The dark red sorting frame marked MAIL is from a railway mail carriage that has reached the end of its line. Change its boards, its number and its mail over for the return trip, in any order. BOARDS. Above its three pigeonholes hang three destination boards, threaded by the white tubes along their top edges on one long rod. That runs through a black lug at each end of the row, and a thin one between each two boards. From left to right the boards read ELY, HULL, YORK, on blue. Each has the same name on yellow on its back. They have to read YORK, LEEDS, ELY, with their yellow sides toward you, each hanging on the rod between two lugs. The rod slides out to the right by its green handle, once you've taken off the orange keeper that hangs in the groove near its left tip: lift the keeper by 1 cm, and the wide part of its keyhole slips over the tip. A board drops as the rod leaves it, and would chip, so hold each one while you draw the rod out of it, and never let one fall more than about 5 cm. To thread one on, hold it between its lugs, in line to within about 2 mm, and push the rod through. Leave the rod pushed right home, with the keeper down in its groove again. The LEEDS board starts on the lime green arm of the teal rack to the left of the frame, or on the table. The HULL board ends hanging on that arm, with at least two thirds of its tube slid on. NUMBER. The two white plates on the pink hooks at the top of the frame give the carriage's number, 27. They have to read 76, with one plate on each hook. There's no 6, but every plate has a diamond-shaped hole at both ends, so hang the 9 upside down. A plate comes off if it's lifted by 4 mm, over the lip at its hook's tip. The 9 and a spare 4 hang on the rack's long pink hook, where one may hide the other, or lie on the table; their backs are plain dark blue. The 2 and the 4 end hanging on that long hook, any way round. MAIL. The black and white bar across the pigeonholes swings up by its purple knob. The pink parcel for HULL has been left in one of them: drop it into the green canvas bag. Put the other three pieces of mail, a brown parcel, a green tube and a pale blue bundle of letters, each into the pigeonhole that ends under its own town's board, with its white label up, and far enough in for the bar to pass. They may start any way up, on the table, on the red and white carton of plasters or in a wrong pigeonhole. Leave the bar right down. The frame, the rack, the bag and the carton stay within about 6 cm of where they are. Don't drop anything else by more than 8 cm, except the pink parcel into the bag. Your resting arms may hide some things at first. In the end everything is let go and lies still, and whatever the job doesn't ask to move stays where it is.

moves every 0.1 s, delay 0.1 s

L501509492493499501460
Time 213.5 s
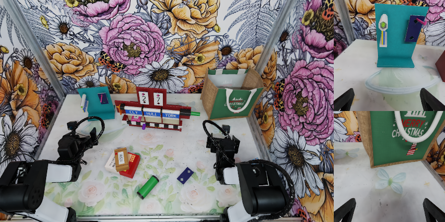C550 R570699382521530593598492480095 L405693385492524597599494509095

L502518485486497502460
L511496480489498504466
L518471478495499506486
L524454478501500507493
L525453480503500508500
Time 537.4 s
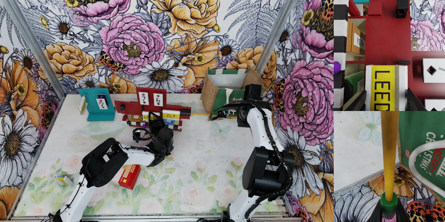C550 R593678390527584547510449585018 L484684398462501592501400501054

L497495497
L496494498501498498490
L495494498501498498490
L496493498501498498490
L497494499501498498490
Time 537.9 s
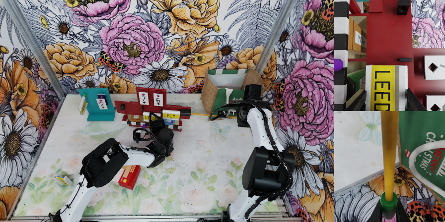C550 R593678390527584547510449585018 L485684397462501593501400501054

L498495499
L498498500
hold
hold
hold
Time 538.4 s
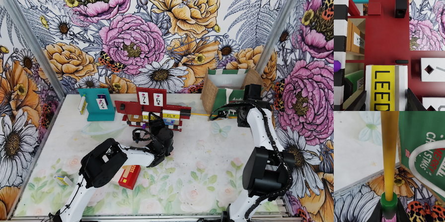C550 R593678390527584547510449585018 L484683397461501592500400501054

hold
L500498501
L499497505
L498496509
L499496508
L500498507
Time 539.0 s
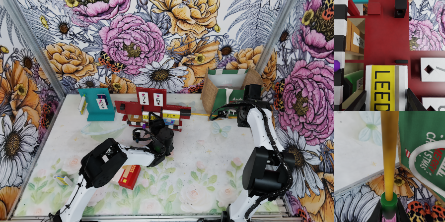C550 R593678390527584547510449585018 L484682397461501592499400500054

L498500506
L498500505
L498501505
L498501505
L498501505
L500501503
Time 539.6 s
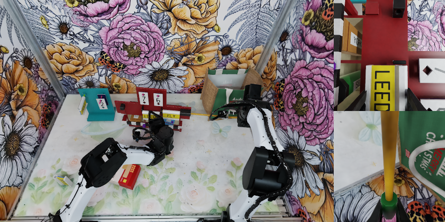C550 R593678390527584547510449585018 L484681398460501592499400500054

L501502502
L500502501
L500503501
L500503500
L500503500
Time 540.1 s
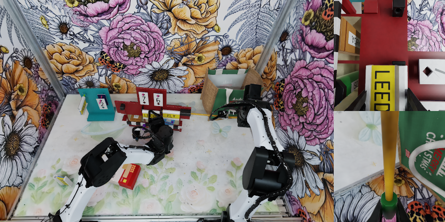C550 R593678390527584547510449585018 L484681399461500592499400500054

L500503500
L500503500
L500503500
L500503500
L500503500
L500503500
L500503500
L500503500
L500503500
L500502500
L500503500
L500502500
L501505503498500502490
L503507507497500503490
L503504510497500502490
L503501512498500500490
L502500508
L502501504
L502503501
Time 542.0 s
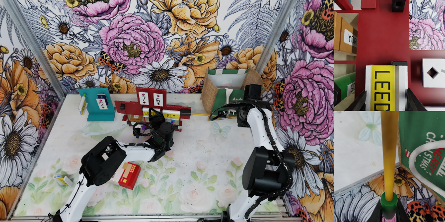C550 R593678390527584547510449585018 L484681402460502592500400502054

L502503501
L502503501
L502502501
L501502500
hold
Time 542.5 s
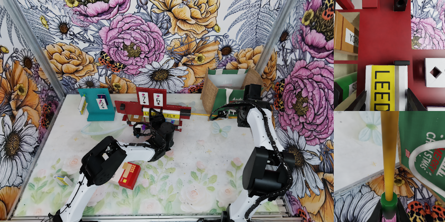C550 R593678390527584547510449585018 L484682402461502592500400503054

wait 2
R495500500500501500490
R490500500500502500490
R486501501
R482501501
R481500502500501501490
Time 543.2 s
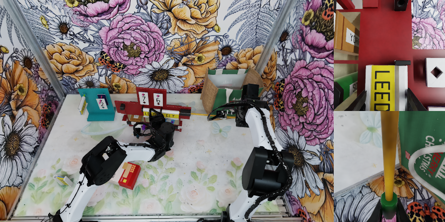C550 R591678391527584547510449585018 L484682402461502592500400503054

R481500502
R486500501
R491500501
R496500500
R497500500
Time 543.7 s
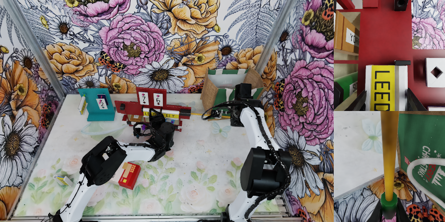C550 R586678391527584547510449585018 L484682402461502592500400503054

R497500501
R497500501
R497500501
R497500501
R498500501
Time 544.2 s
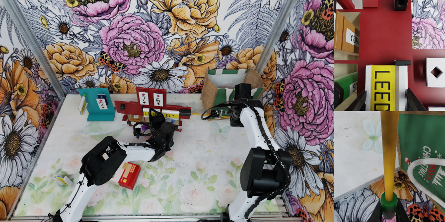C550 R585679391527584547511449586018 L484682402461502592500400503054

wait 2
R493500501
R487500501500502500490
R481500502
R480501502
R479501502
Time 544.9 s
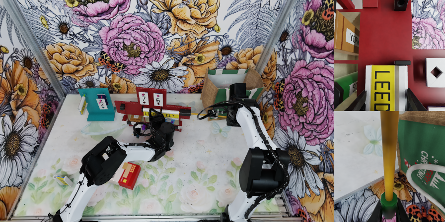C550 R582678391529584546511449585017 L484682402461502592500400503054

R473501503
R466501505501499504490
R465501506501498504490
R479501504500498503490
R490500502
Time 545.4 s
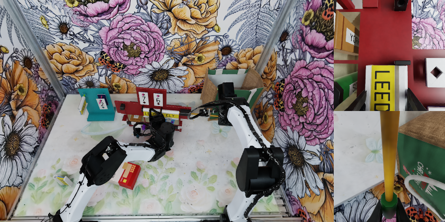C550 R572678392529584547510449585018 L484682402461502592500400502054

R496500501
R497500501
R497500501
R497500501
R497500501
R497500501
R497500501
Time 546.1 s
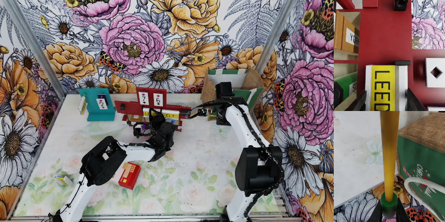C550 R571679392528584546511449586018 L484682402460502592500400502054

R498500501
R498500501
R498500501
R498500501
R498500501
R498500501
hold
L500500500500500500522
L500500500500500500522
L502500496500499500515
L504500492
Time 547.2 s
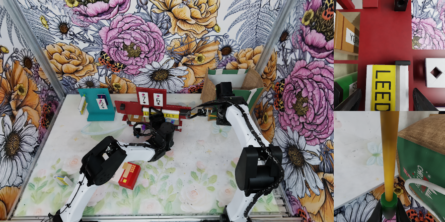C550 R571679393527584546511450586018 L484682402460502592500400502074

L505499482499498501500
L506499472499497502500
L505505465492500514500
L502507463485503525500
L469501473476504538500
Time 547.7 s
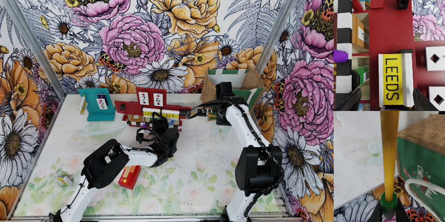C550 R571679393527584546511450586018 L488686395462504592508401508074

L440492484470505546500
L420489490464508551500
L413493495461510553500
L415502492456516552500
L420511487453521550500
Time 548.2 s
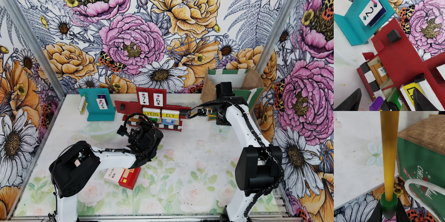C550 R571679393527584546511450586018 L460685388462522590564436543074

L424515481450527546500
L425517477449531541500
L429520468450536535518
L433523460450540529518
L439523449453542521510
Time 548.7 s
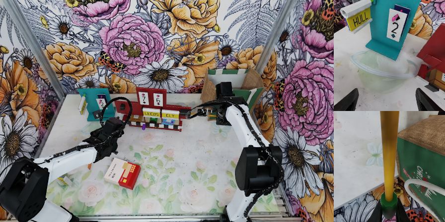C550 R571679393527584546511449586018 L426688382469557576593499538091

L444521443456542515500
L450514438464540509500
L455507437470538505500
L462502434477534502500
L466498432482531501500
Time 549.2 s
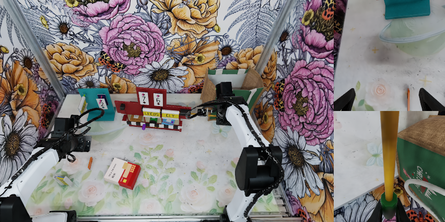C550 R571679393527584547511449586018 L400691364483582555598519503092

L474495432488528500500
L480495432492526501500
L490496436498525501500
L497499440502524501500
L507506448506522500500
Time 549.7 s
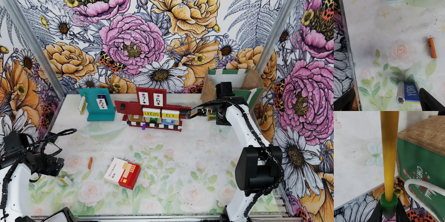C550 R571679393527584547511449586018 L383688335491588547596520479092

L513509458510521499500
L515514472516517496500
L513516482520513494500
L516521492524508489500
L519523499527504486500
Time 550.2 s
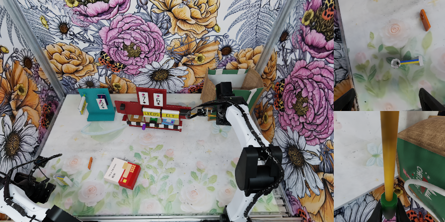C550 R571679393527584547511449586018 L382696320500581558595518475092

L522522504527500483500
L522518506526496482500
L516509508521496487500
L512502508517496491500
L507496508512498497500
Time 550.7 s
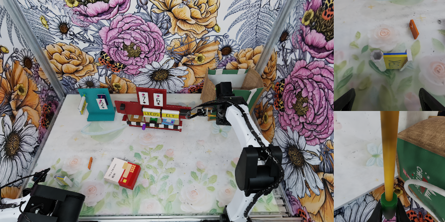C550 R571679393527584547510449586018 L388706319513565575599500483092

L505494507509499498500
L504494506507499499500
L504495505506499498500
L505495504505499498500
L505496504505499498500
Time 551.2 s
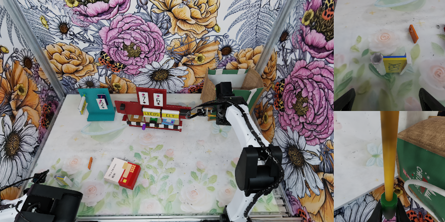C550 R571679393527584547510449586018 L388706319512562577599501483092

L505496503504499498500
L504497502503499498500
L503498501
L502499500
hold
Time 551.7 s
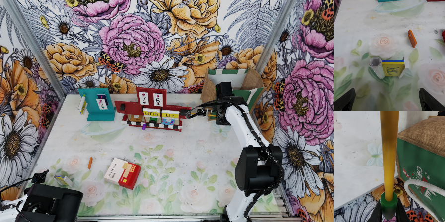C550 R571679393527584547510449586018 L389705320513559580599500484092

hold
hold
hold
hold
L494504509509500504500
L489507518519500508500
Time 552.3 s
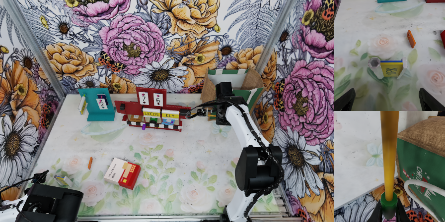C550 R571679393527584547510449586018 L389705321512558581599500484092

L491510522522500505500
L492509521521500503500
L492504519518500503500
L493502518517500503500
L497501515514500501500
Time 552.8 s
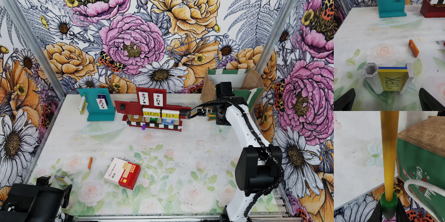C550 R571679393527584547510449586018 L390710326513539591599501486092

L501501512511501498500
L500500508508501499500
L499500506506500500500
L499500504504500501500
L499499503
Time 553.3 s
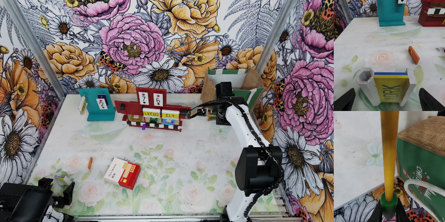C550 R571679393527584547510449586018 L391712329513529595599500486092

L498499503
L498499502
L499499502
hold
L500500501500501500460
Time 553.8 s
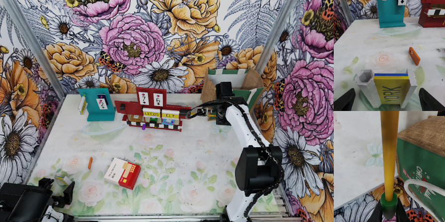C550 R571679393527584547510449585017 L391711330513528595599501486092

L499500501500500500460
L499500500500500500470
L499500500500500500489
L500500500500500500490
L500500500500500500490
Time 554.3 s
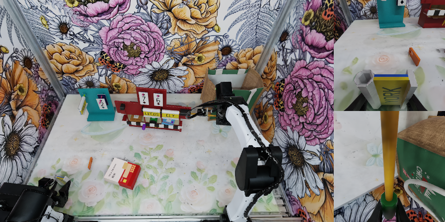C550 R571679393527584547510449585017 L391711330514527595599501485054

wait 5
L501495498495499495490
L503490496490498490490
L501486496486498494490
L502487495482498497490
L502491495480499500490
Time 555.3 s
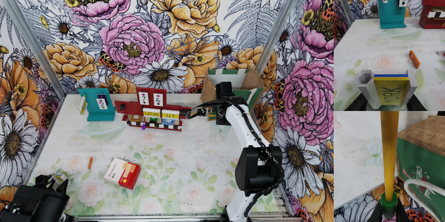C550 R571679393527584547510449585017 L390706330513532594599501486054

L499493494479498502490
L497496495478499507490
L496497496477501512490
L490496501479502521490
L483493505480503529490
